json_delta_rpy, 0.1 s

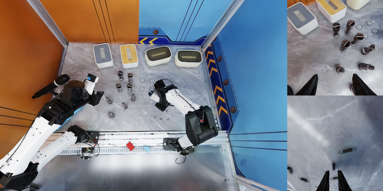R 242 -188 28, -6 -9 -99, 82 -57 0, 16. L 242 205 214, 66 -24 -71, -34 -94 0, 59. Camera 15 -35 849, 34 -2 -94, 9 -99 5

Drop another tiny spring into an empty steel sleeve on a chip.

{"right": {"position": {"x": 0.2, "y": 0.2, "z": -3.2}}}
